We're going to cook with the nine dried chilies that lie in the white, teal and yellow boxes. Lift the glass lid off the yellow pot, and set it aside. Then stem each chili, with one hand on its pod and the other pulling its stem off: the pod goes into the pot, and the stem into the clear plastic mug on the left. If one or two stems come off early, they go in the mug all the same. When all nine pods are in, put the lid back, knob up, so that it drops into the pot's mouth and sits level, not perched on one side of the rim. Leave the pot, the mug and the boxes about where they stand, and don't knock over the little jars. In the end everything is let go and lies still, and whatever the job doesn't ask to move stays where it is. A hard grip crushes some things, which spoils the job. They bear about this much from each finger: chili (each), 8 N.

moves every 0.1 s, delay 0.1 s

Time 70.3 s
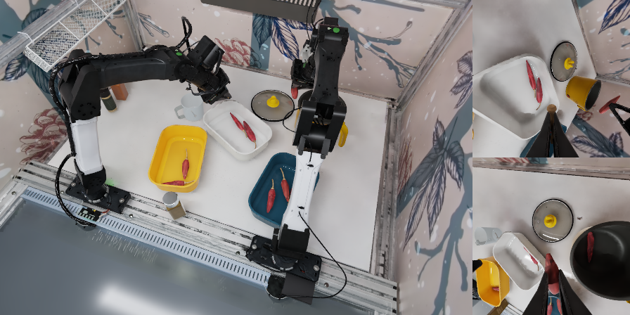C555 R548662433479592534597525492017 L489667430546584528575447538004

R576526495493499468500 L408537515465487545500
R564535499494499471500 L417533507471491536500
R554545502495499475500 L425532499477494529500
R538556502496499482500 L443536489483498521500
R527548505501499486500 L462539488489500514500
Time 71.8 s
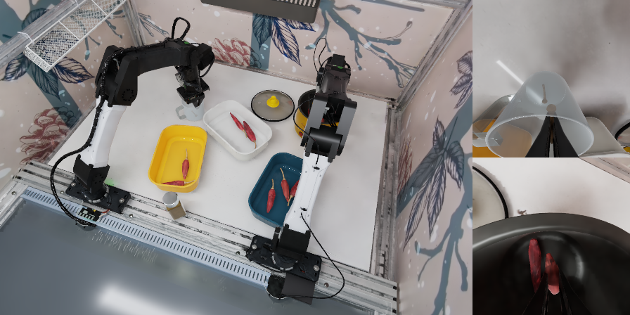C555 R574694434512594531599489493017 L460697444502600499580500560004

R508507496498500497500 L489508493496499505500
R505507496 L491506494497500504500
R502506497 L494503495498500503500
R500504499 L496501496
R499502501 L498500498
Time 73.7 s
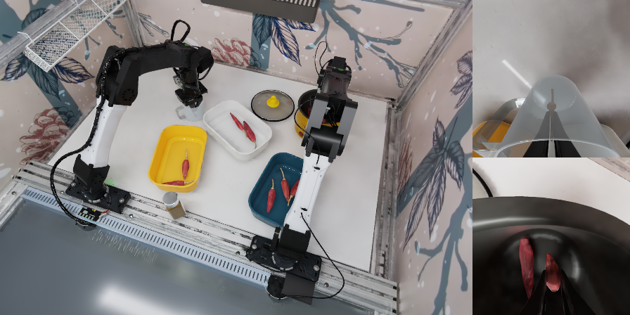C555 R576696433516594529599485493025 L458699443497600496579505561009

hold
hold
hold
R500485500 L500489502
R500470500 L500480503
R500451501 L499467503
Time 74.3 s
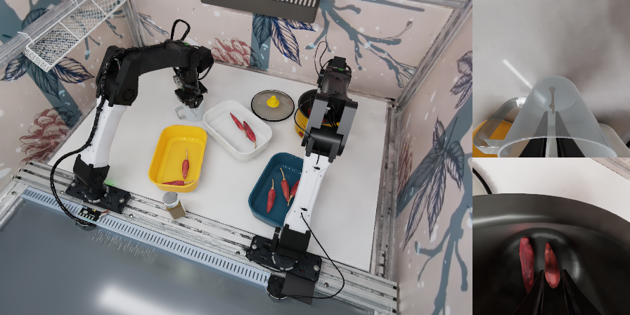C555 R576695432516595529599486493029 L458698443497600495579505561012

R500437501 L498461501
R490441494 L496456498
R481452485496500502500 L495453496
R459474473493499503500 L493470494497500502500
R441483468493498504500 L492488491496500503500
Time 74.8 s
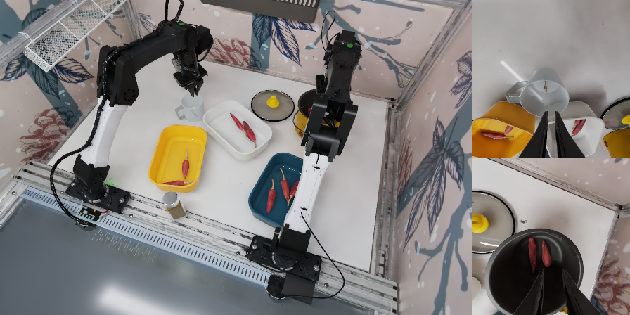C555 R575674434517593532599485493029 L460680446500600500580500561012

R426487465495498503508 L491503490495500504500
R424478467500499502508 L494504494496500502500
R427477471504501501505 L497504497
R430482474505502501500 L498504498
R431490475505503501500 L499503499
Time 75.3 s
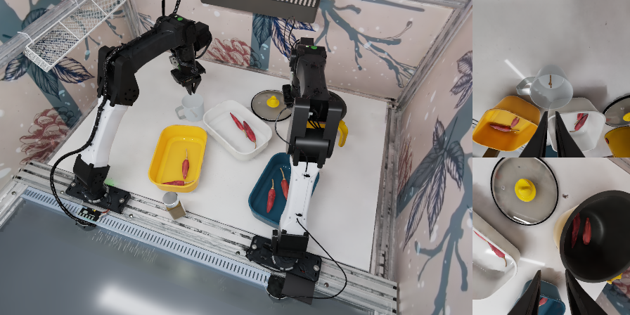C555 R545675420510597522599490502037 L458678444498600496579504561012

R431494475504503502500 L500502499
R431495475504503502500
R431494476504503502500
R431494475504503503500
R431494474504504503500
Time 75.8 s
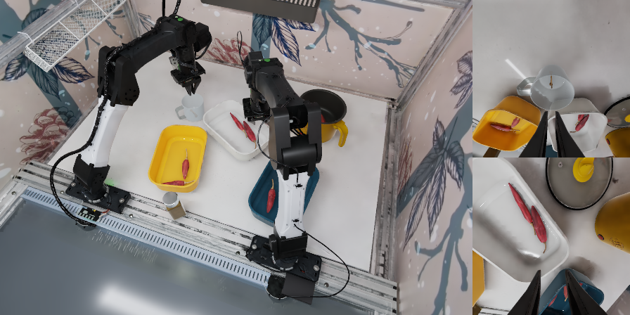C555 R516679410507598519599491506037 L457678444497600496579505561012

R432495473504504503500
R432495473503505503500
R432496474503504504500
R433499474502505503500
R432503476501505503500
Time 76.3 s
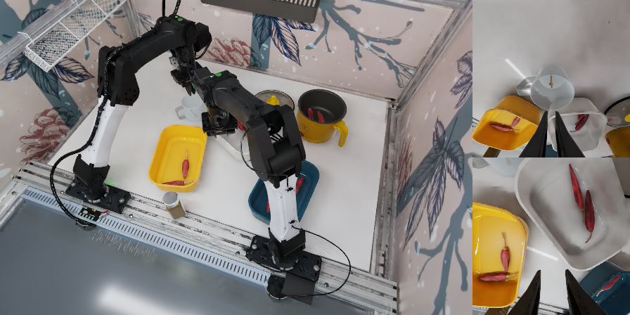C555 R482681396502598519599495511037 L458679444498600495579505561012

R431505478500504503500
R441512481500504502500
R452517484500505502500
R472526490500505501500
R484533497501505501500
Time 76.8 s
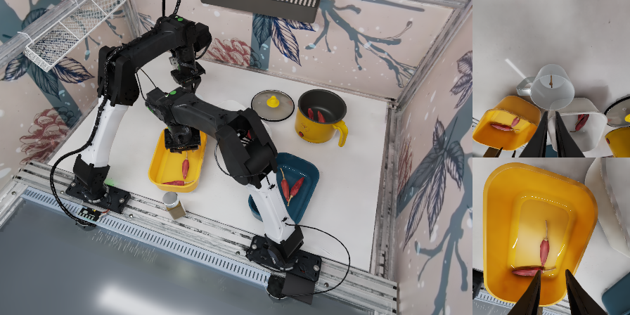C555 R456688386500599517599498512037 L458679444498600495579505561012

R494531503502504502500
R499531503502503501500
R498518504503502501500
R497507505503502502500
R498499505503502502500
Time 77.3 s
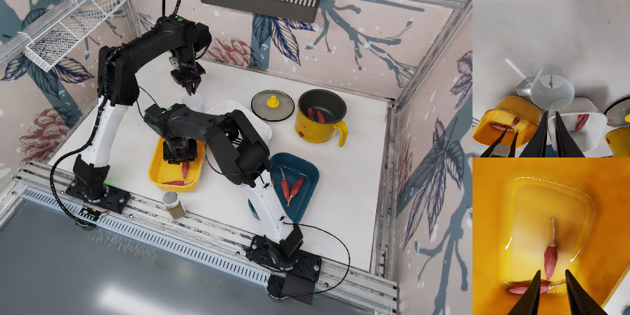C555 R454700385500599516599498510037 L458679444498600495579505561012

R500498503
R501499501
R502498501
R502498501
R502498501
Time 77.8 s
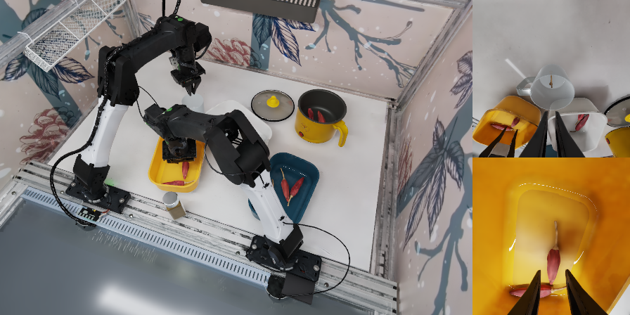C555 R453700386499598518600500509037 L458679444498600495579505561012

R502498500
R502497501
R501497501
R500496501
R500496501
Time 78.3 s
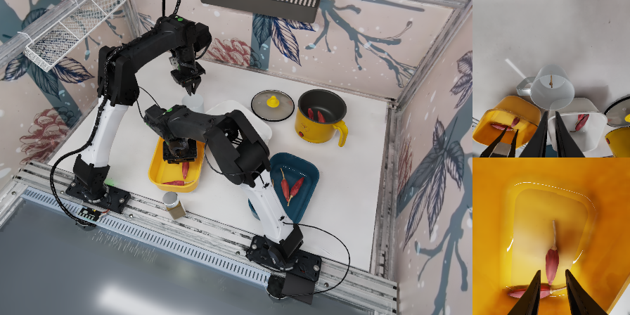C555 R453701386500598518600499508037 L458679444498600495579505561012

R500497500
R500497500
R499497500
R500497500
R500497500
R500497500
R500497500
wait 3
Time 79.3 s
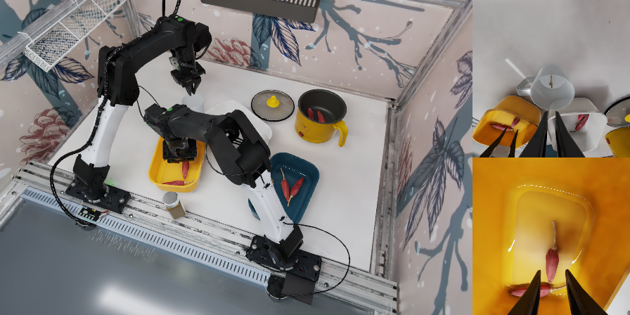C555 R453700386499598519600499508037 L458679444498600495579505561012

hold
R500507500
R499514500
R499519500
R498522501
R497522502
R497522502
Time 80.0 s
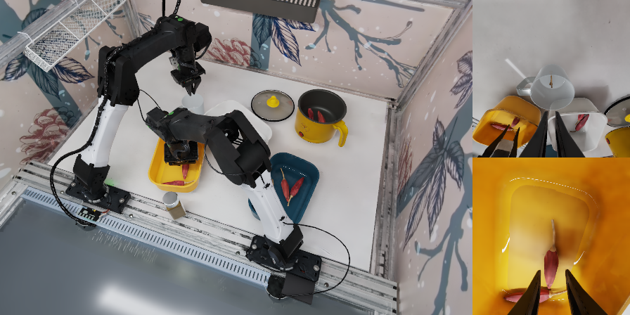C555 R454703385499598519600499508037 L458679444498600495579505561012

R497518502
R498517501
R499516500
R500516499498500498500
R501516499498500497500
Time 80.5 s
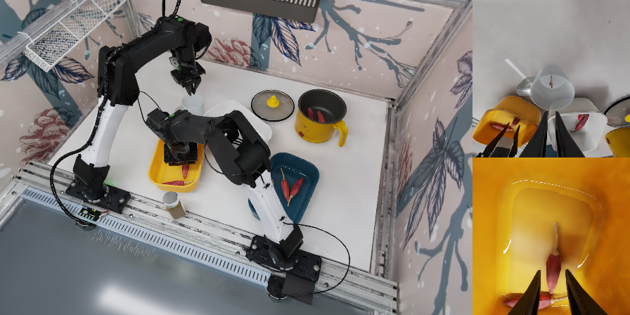C555 R453704386497598520600501508037 L458679444498600495579505561012

R501516498498500497500
R501514498498500498500
R500509499
R500503500
hold
